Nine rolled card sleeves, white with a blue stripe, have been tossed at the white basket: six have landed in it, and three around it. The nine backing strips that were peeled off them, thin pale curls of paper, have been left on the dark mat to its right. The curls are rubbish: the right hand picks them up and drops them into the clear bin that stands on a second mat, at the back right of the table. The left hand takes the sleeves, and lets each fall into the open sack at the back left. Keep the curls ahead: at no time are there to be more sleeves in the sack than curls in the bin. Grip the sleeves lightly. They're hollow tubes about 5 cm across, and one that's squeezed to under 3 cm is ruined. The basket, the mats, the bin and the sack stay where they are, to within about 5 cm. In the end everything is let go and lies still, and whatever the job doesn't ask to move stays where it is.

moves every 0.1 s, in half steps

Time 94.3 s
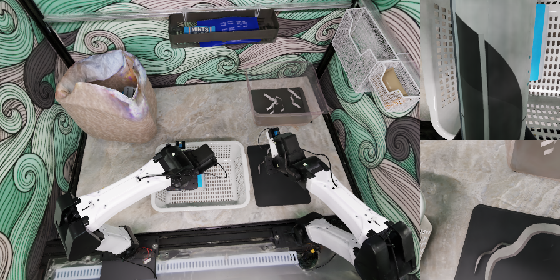C561 R552702340484583553596501527003 L471687312486596523599513507041

R498476508506502502498 L506482500506500494500
R497476510508502502498 L504484500504500494500
R497478510508502502498 L502490500
R498482508506500502498 L502496500
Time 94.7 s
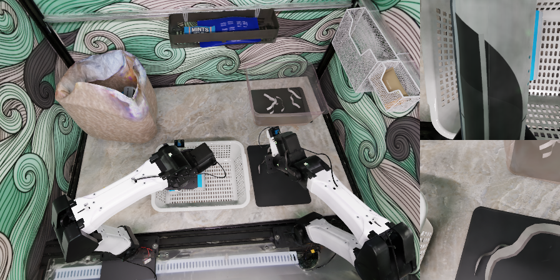C561 R552700340484583554596501527003 L472685312488596525599510508041

R500488506
R500494504
hold
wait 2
R505488512498502500498 L486476505504500504500
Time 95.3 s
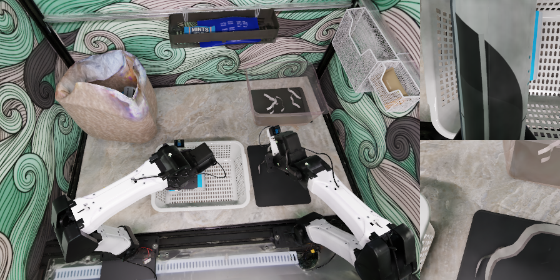C561 R551699341484582555596501527003 L472685312488596526599510508041

R511474525496504500498 L471452512509500511500
R523452557496508500498 L458410532519500511500
R529442578496508500498 L449384543525500510500
R538440598496510500498 L440364563532500506500
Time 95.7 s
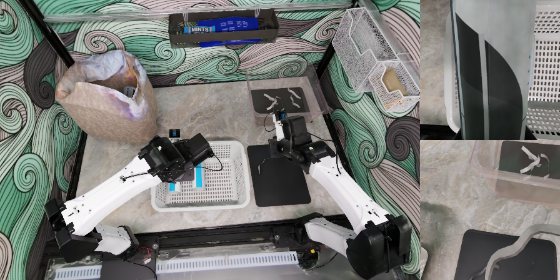C561 R556689353488580558598501519003 L469670318489593536599508509041

R541440611496508498498 L433358574534502506500
R545450621496508498498 L432364590536504504500
R546462627498510498498 L434372600536506504500
R548482631498510498498 L437388618536508504500
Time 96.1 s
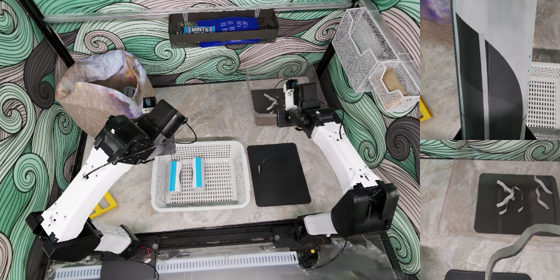C561 R564677375494578562599500510003 L459645331492583555599501513041

R548496635498510498498 L440398633536510504500
R550516639498510500498 L439410649540512504500
R550532641498512500498 L442416661544516503500
R545546623496510500498 L440426669546518503500
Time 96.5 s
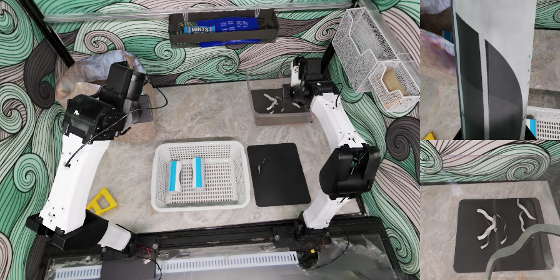C561 R573677399499577563600499502003 L444631351490572569599499516041

R538552608496510500498 L437428679550520503500
R525548578498506500498 L433440682552520505500
R519540557498506502498 L429446684556520505500
R512532531498504502540 L425462682554518507500
